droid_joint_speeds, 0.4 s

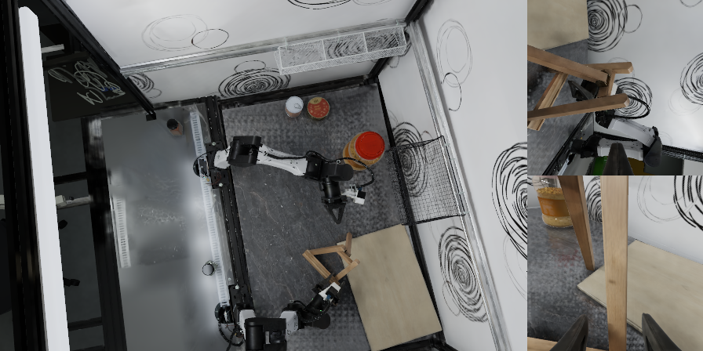R joints -10 99 27 56 -45 -19, 387 -243 101, 77 60 -22, 63 -77 11, 45. L joints -24 112 90 0 68 -70, 406 -21 254, 1 -98 -19, 7 -19 98, 0. Camera 139 -16 1537, 3 15 -99, 98 -18 0

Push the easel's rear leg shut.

[0.07, 0.21, 0.07, 0.21, 0.10, 0.05, 0.49, 0.00, 0.00, 0.00, 0.00, 0.00, 0.00, 1.00]
